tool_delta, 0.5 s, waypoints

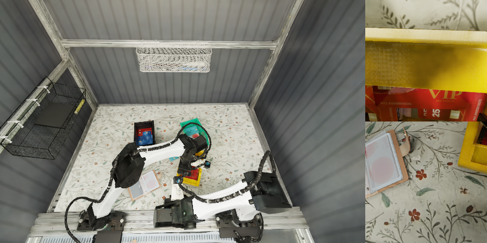R -47 788 206, -28 77 57, 96 26 13, 0. L 26 827 377, 4 100 8, -23 8 -97, 95. Camera 871, 0 77 64, 100 0 0

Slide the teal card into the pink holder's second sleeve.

R500500500 L488485401499500491501
